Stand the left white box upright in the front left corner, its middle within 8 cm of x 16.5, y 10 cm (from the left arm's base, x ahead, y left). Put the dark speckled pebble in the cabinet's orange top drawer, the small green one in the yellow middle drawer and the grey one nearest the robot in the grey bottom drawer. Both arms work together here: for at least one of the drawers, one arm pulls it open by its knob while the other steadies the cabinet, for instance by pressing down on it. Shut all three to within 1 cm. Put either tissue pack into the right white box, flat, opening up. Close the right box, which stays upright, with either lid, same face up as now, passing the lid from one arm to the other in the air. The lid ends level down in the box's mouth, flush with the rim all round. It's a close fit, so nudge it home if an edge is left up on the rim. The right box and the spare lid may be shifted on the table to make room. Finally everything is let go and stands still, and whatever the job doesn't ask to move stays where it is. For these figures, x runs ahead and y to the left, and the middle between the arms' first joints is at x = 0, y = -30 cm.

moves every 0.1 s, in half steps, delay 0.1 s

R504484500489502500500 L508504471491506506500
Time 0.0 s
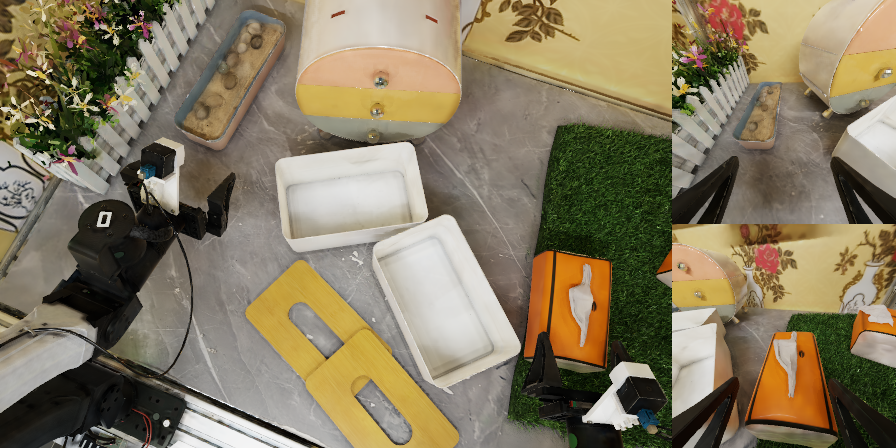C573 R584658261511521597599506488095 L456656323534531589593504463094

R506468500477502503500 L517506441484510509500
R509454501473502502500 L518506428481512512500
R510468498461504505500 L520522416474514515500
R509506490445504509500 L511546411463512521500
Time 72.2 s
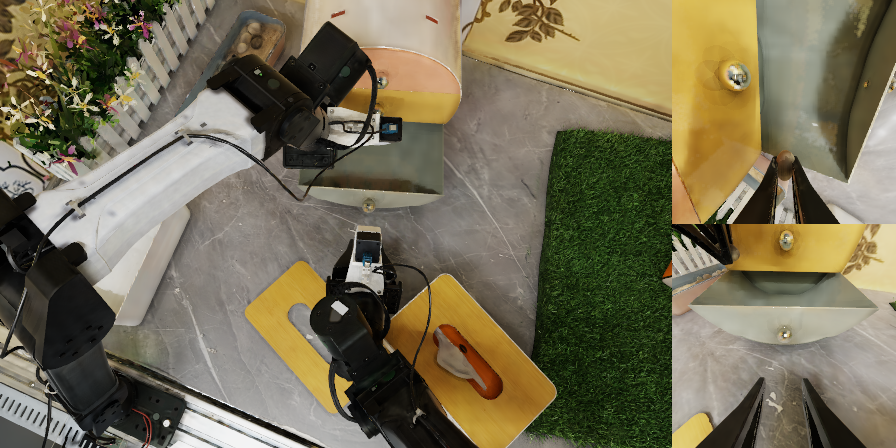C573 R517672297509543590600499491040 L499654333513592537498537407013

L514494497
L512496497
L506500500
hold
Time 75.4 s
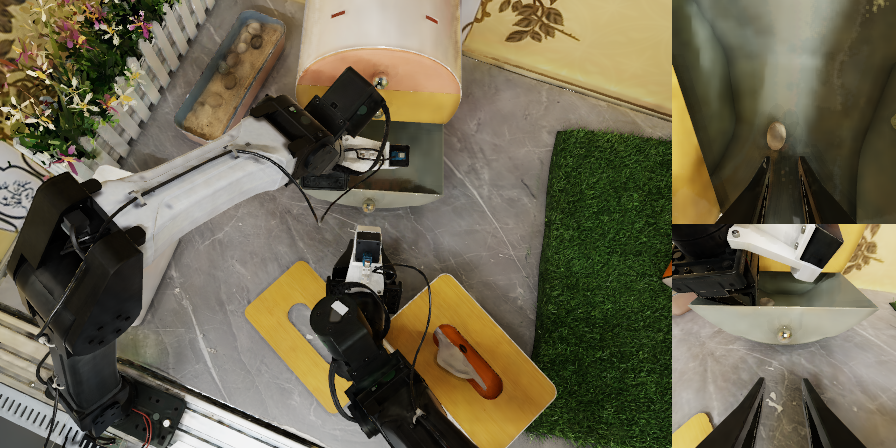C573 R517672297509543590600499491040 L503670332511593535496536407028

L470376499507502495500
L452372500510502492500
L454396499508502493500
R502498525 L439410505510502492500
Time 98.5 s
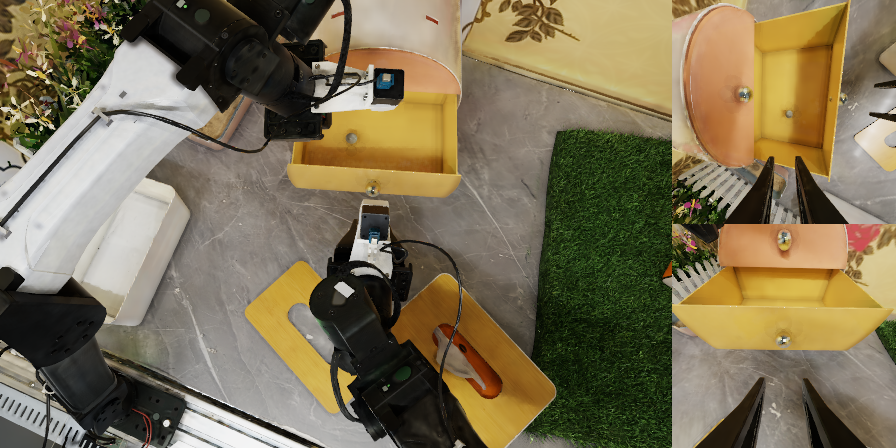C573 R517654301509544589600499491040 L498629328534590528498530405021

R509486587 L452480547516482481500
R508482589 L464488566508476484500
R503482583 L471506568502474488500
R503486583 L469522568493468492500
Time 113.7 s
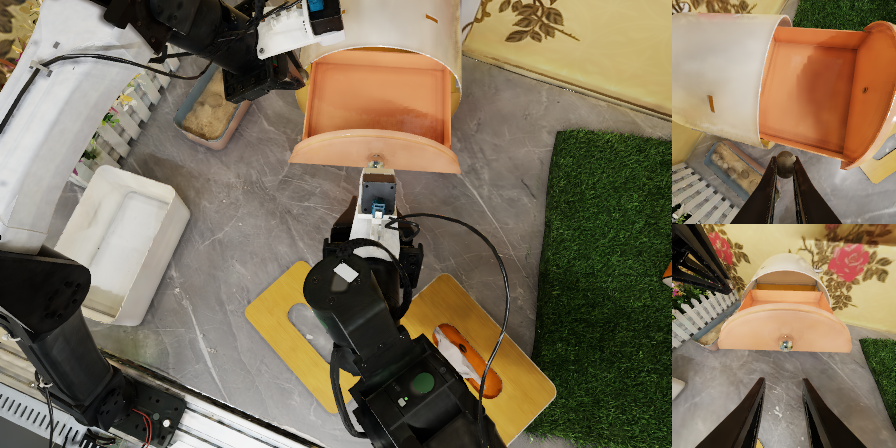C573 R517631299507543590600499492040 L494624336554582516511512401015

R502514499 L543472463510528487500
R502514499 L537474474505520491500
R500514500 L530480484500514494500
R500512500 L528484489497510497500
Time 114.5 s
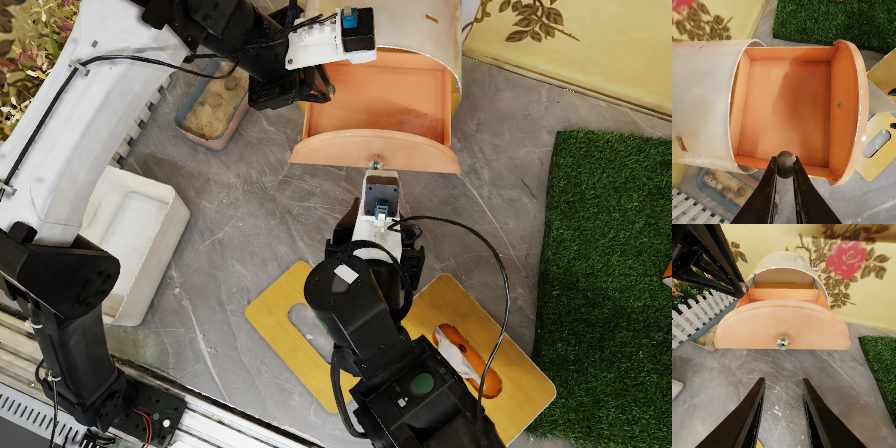C573 R517632299508543590600500491040 L502625332554584507500508400015

R499506503 L516496491496506500500
R499506503 L512492493
R498506501 L511490495
R498506501 L509490496502504495500
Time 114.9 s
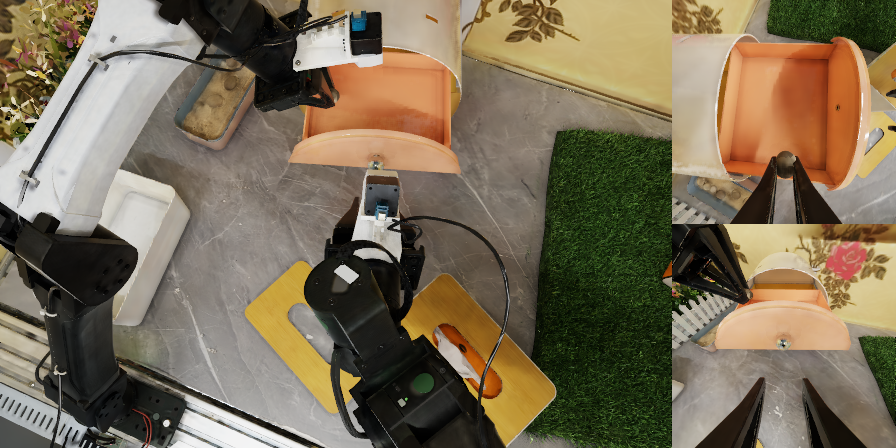C573 R517632299508543590600500491040 L502626331552585503499504400015

R498506501 L513490499504504494500
R498506501 L513490501504504494500
R500504500 L513490501504504494500
L512490502504504494500
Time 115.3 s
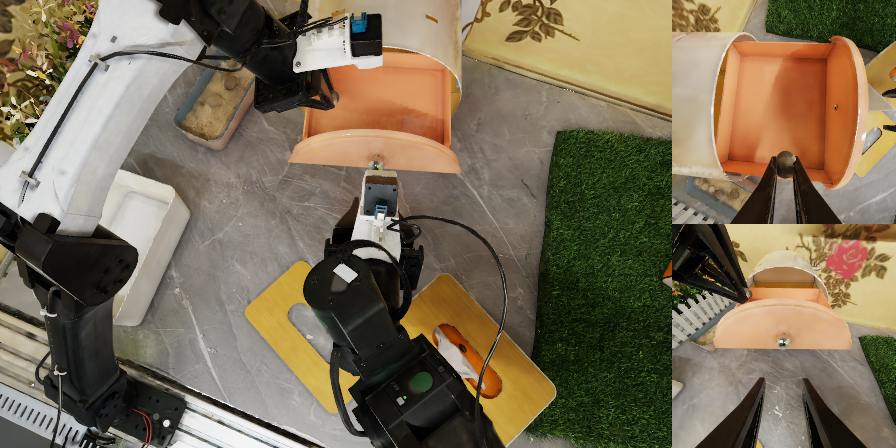C573 R517633299508543590600500491040 L502626331552585503499504400015

L510490503502502495500
L505492502
L504496500
hold
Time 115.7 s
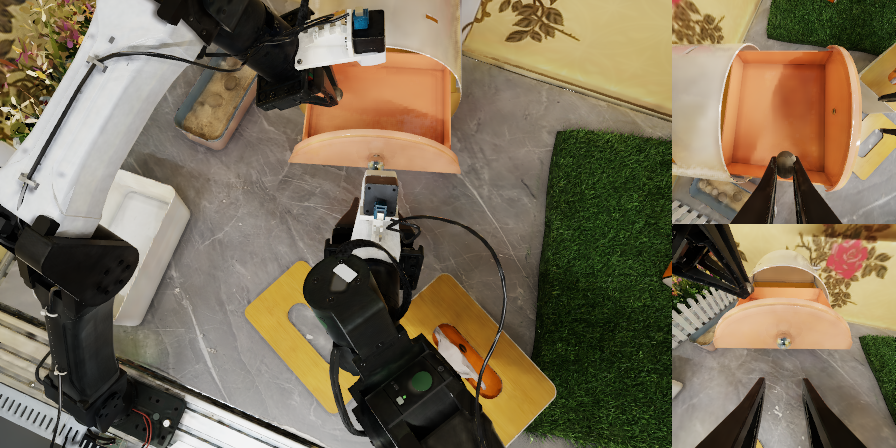C573 R517633299508543590600500491040 L504624331554584504498506400015

L500504500
L500504500
L500504500
hold
hold
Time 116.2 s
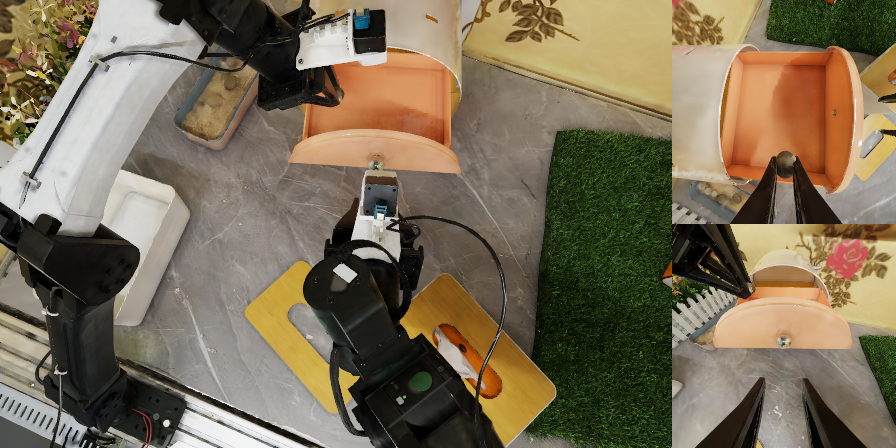C573 R517633299508543590600500491040 L504625332554584503498505400015

hold
hold
hold
hold
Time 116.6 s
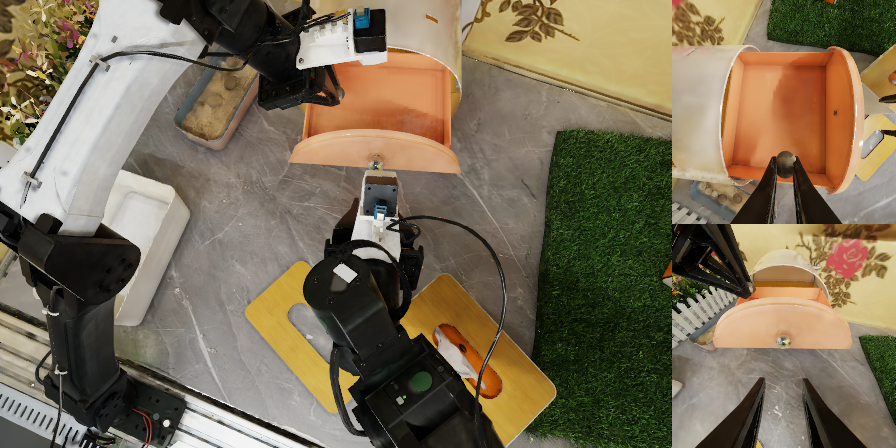C573 R517633299508543590600500491040 L504625332555584504498506400015

hold
hold
hold
hold
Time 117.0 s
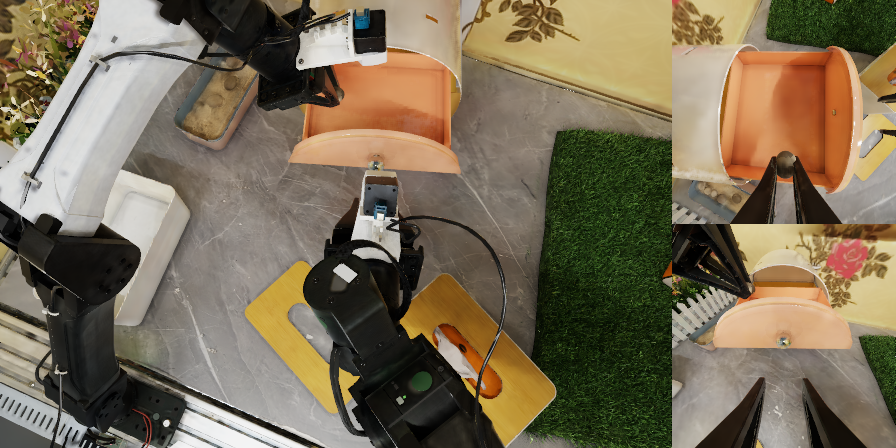C573 R517633299508543590600500491040 L504625331554584503498505400015

hold
L503516501
L505532502
L515546505501500502500
L522534506
L524510512511500495500
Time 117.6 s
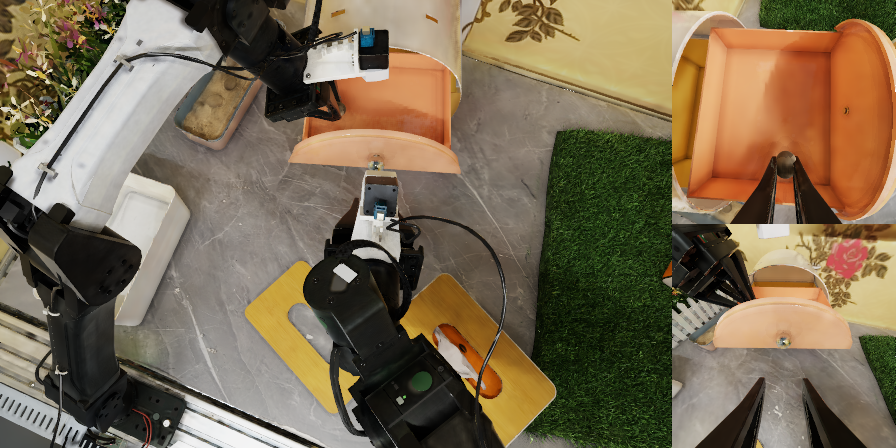C573 R517633299508543590600500491040 L506634331552585499496501400015

L520506513511498495500
L509498511510496498500
L502496510506494500500
L497492508506494500514
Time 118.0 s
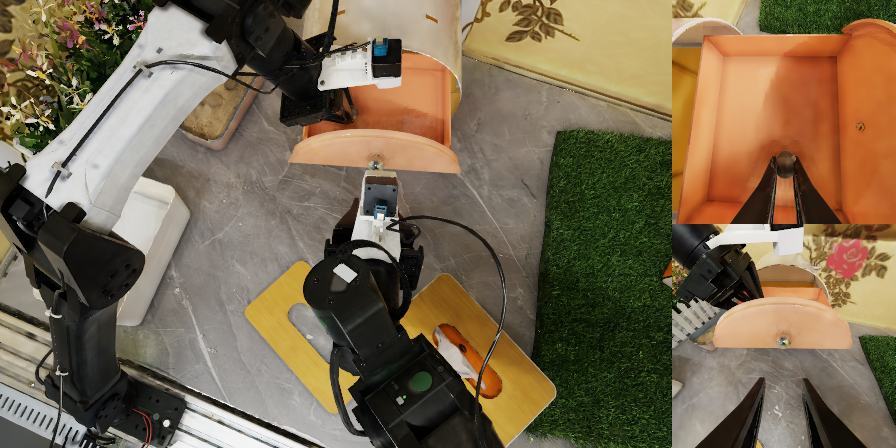C573 R517633299508543590600500491040 L509636332553585500495504400015

L494492507504496500510
L493492505504496500506
L493492503504496500500
L494492502
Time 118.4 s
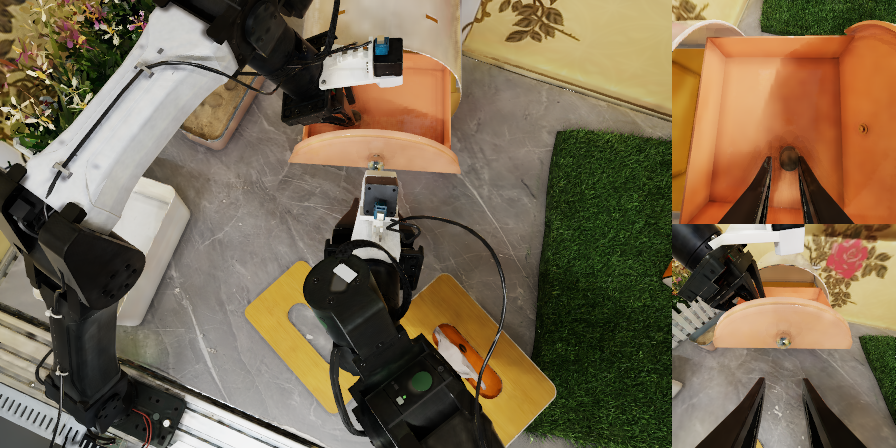C573 R517633299508543590600500491040 L509636332553585501496504400026

L494490502
L496484502
L496484500
L483470496
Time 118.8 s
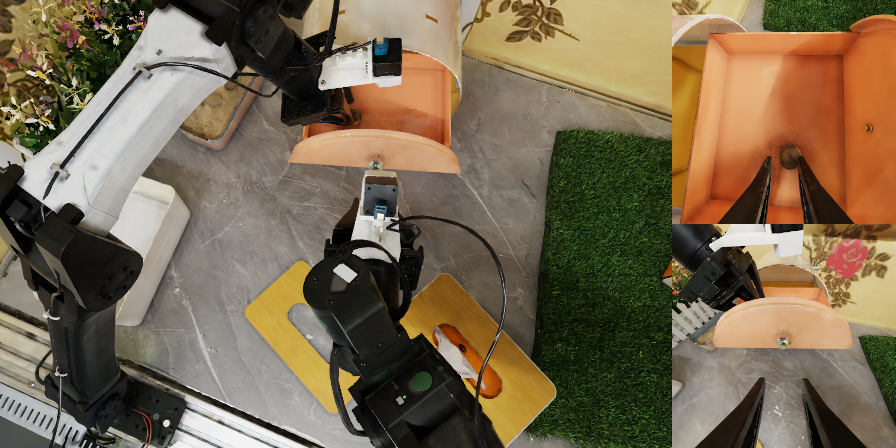C573 R517633299508543590600500491040 L508635333553584503497506400026

L471456492
L456442488499500498500
L443430488
L426434487502500495500
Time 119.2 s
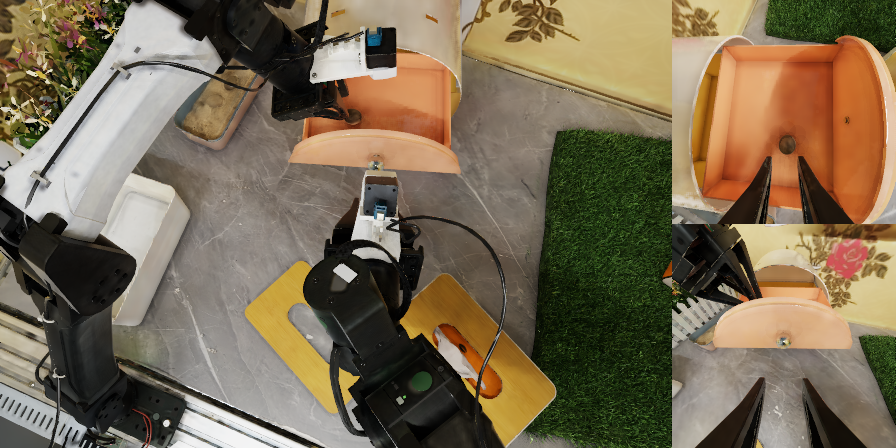C573 R517633299508543590600500491040 L504628332554584505499507400026

L420440485504502494500
L432456482501504493500
L436472470498502494514
L436488459493498494514
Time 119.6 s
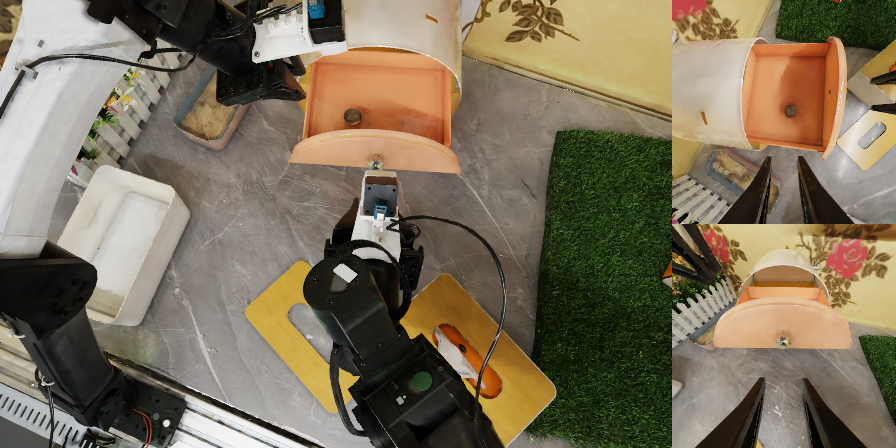C573 R517633299508543590600500491040 L492617331556582512502513401032

L434496454491494495508
R502498527 L436488455494490491500
R504496552 L439484456496486491500
R503496576 L439490451493484492500
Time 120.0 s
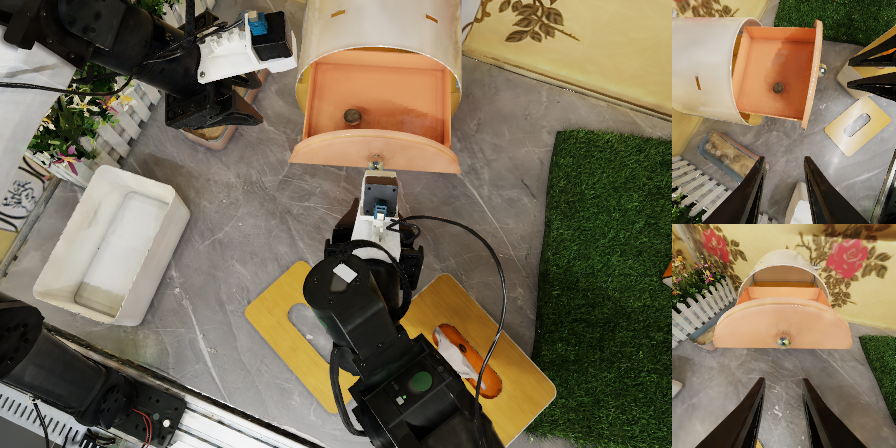C573 R517633301508543590600500491040 L479616322556582513509509401039

R504496589 L439494451491482493500
R501498588 L439496451490480491500
R498498585 L438498449488480492500
R497498590 L461500468491486493500
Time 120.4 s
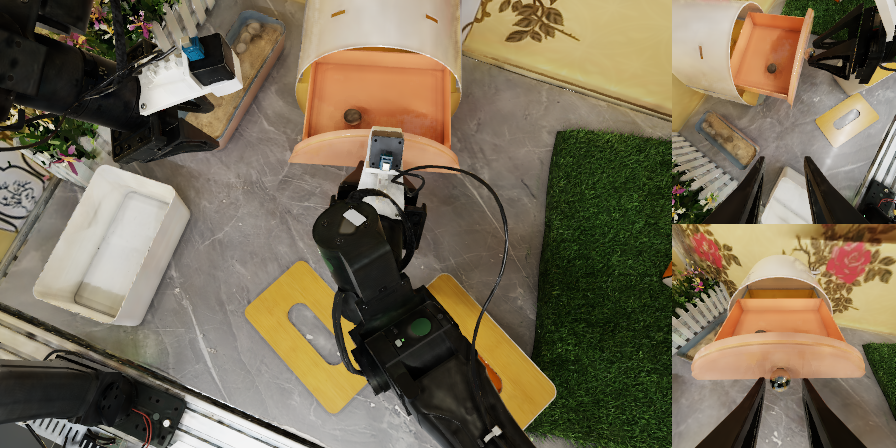C573 R519632314510542590599501489040 L467614313555581518520508402039

R499502593497494497500 L485502484491494495500
R502504585497494497500 L503510497490500496500
R504506585497496497500 L506516500488502496500
R505508587495496498500 L506516500488502496500
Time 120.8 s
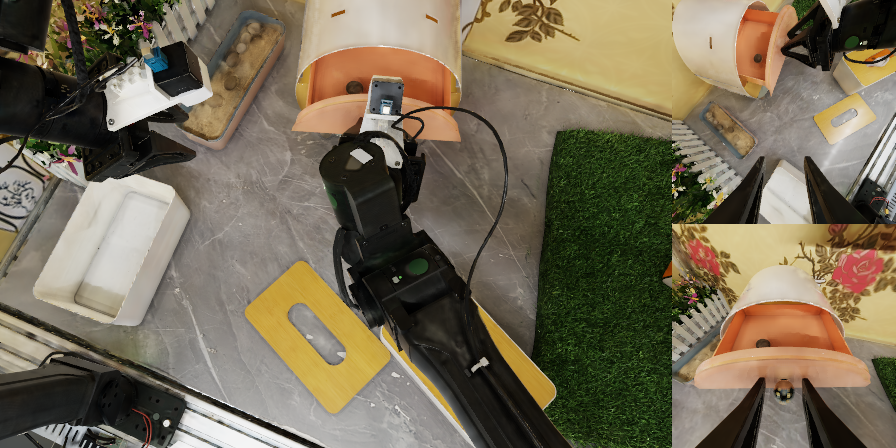C573 R519631327509542590599501489040 L465612311556580521523509403039

R503508583495496498500 L506516500488502496500
R506512567495496498500 L504516500488500498500
R505518550494496496500 L503512501491500499500
R504518542494496496500 L501506502
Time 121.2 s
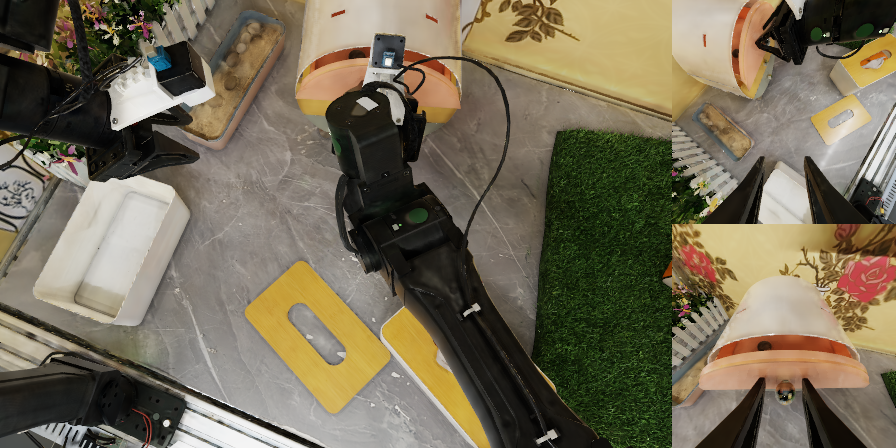C573 R520630338509541591599501489040 L466614311557581517523504403039

R505518543494496496500
R505520533495496498500
R503520523495496498500
R503520512495496498500
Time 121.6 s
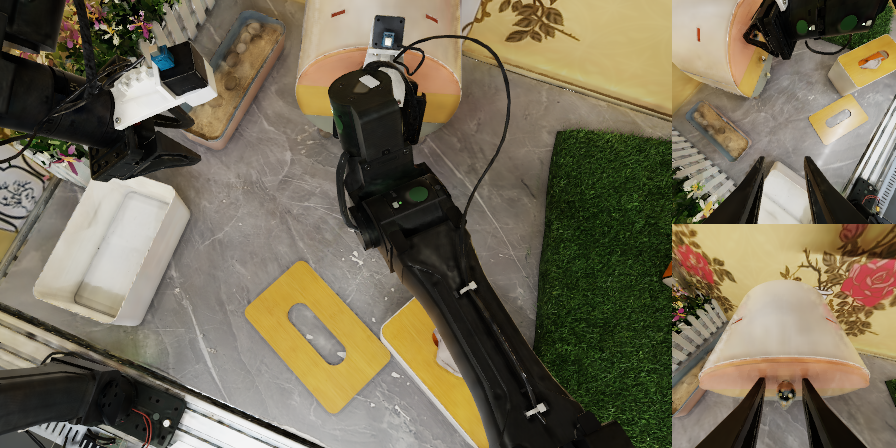C573 R520630343509542590599501490040 L466614311557581516523503403039

R502518510495496498500
R500518511495496498500
R502516510
R500516478
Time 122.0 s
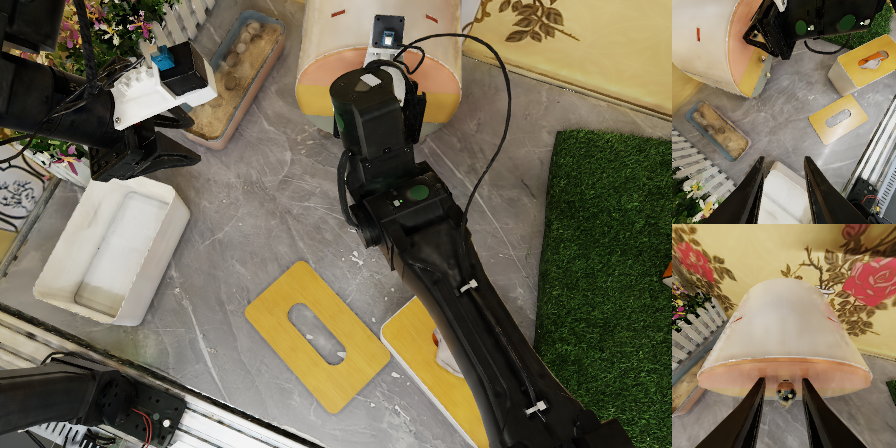C573 R520630343508542590600500491040 L466614311557581516523503403039

R498514447
R497508428
R494468416508500503500
R483428416518502508500
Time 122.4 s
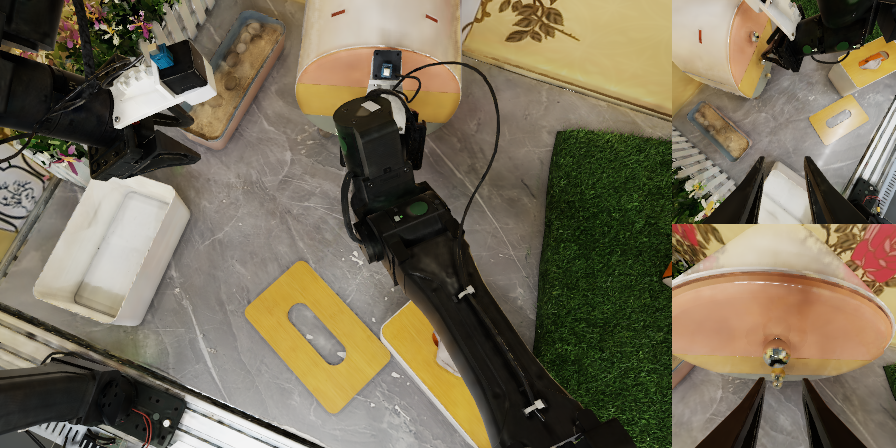C573 R522643335509552585600495492040 L466614311557581516523503403039

R483418421521502509500
R489428446519504510500
R497448456516506508500
R501464459511506506500
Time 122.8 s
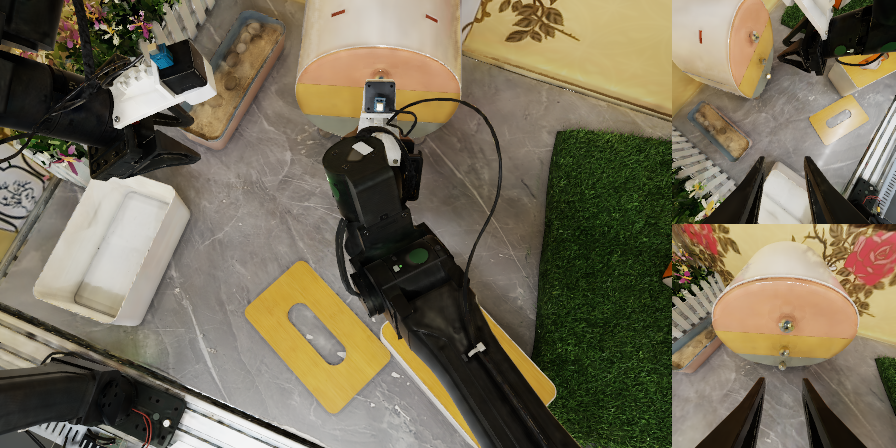C573 R519636325507547588600497494040 L466614311557581516523503403039

R499470455509506505500
R496462458511504506500
R496456463512504508500
R500458468512506508500
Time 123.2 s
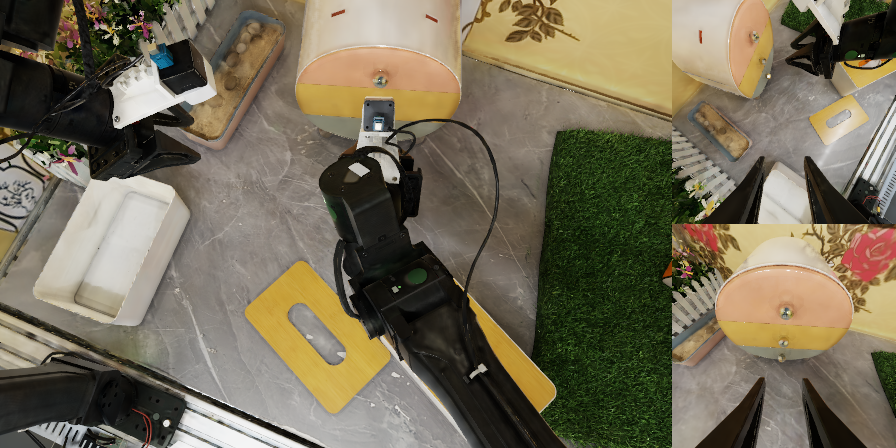C573 R519637320508548587600495494040 L466614311557581516523503403039

R499460470512506508500
R499462470511506506500
R499464470509504507500
R500462474511504506500
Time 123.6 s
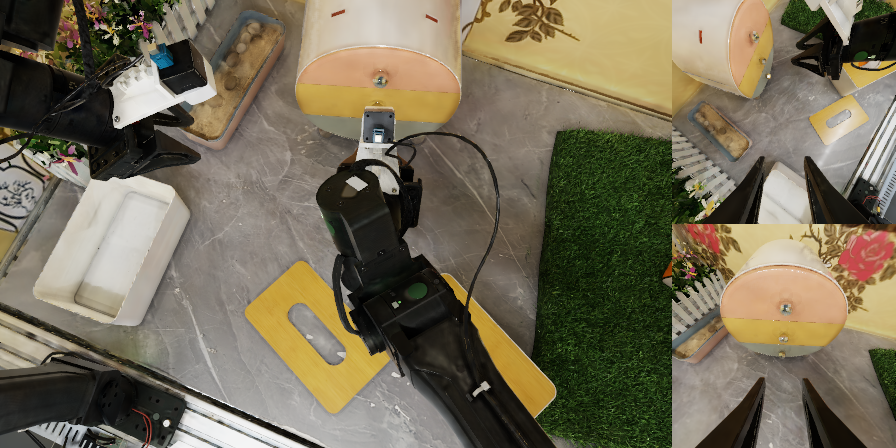C573 R518636317508547588600496493040 L466614311557581516523503403039

R502462478509504507500
R501464482509504507500
R501466487509504507500
R501468487509504507500
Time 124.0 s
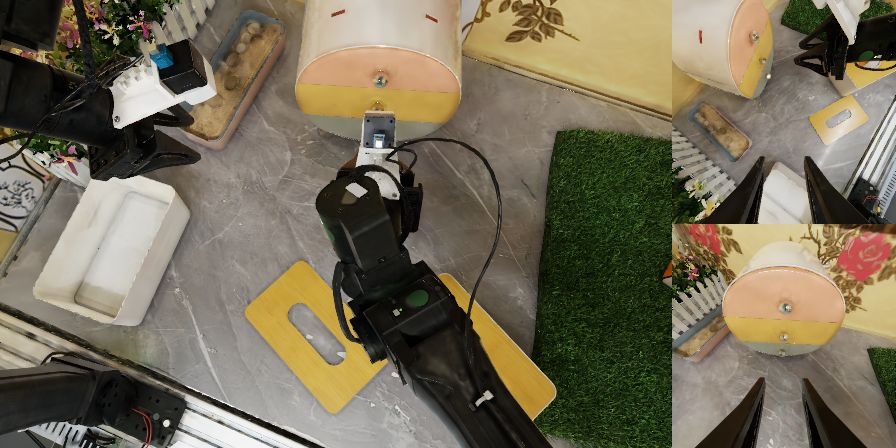C573 R519636316508547588600496493040 L466614311557581516523503403039

R501468487509504507500
R501468487509504507500
R500468489509504505500
R498478494508502503500
R499492498
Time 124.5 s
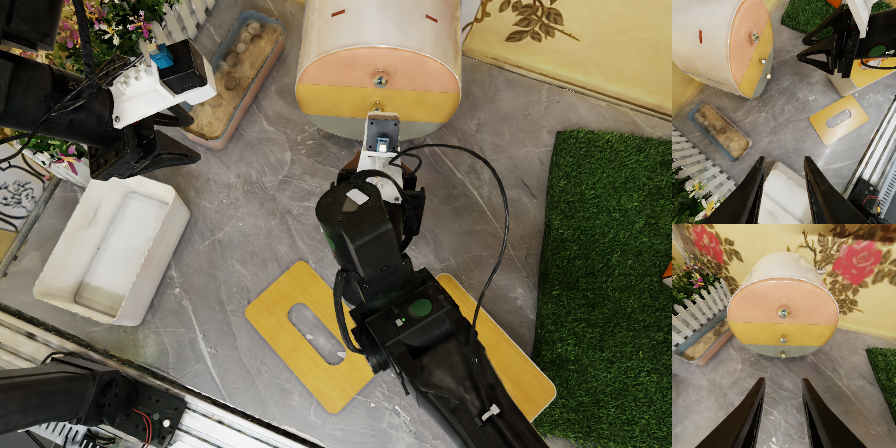C573 R518631314508544590600499491040 L466614311557581516523503403039

R502504499
R502508499
R500504500
hold
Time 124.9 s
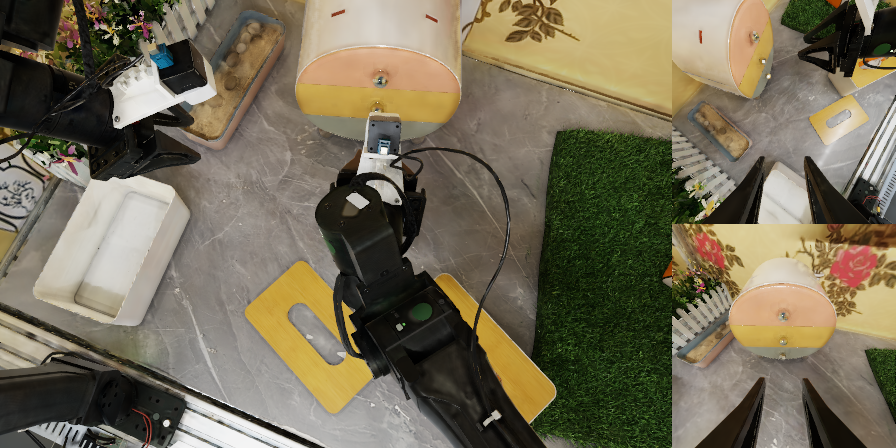C573 R519631314508543590600499491040 L466614311557581516523503403039

hold
hold
hold
hold
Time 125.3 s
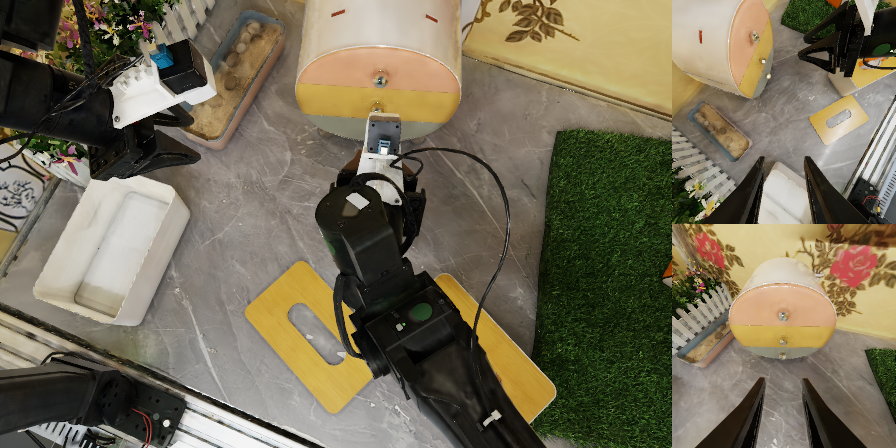C573 R519631314508543590600499491040 L466614311557581516523503403039

hold
hold
hold
hold
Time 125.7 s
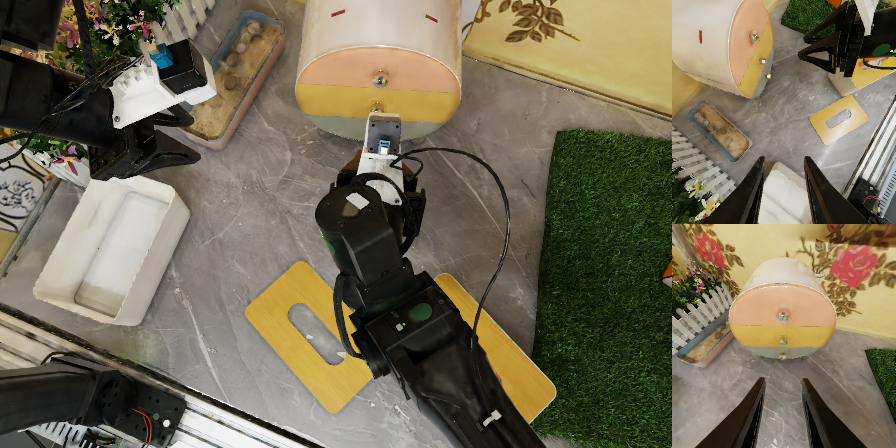C573 R519631314508543590600499491040 L466614311557581516523503403039

hold
hold
hold
hold
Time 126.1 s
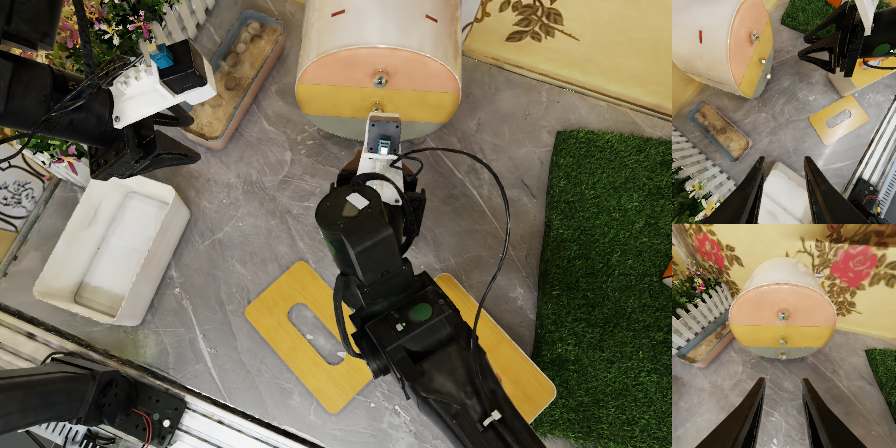C573 R519631314508543590600499491040 L466614311557581516523503403039

done
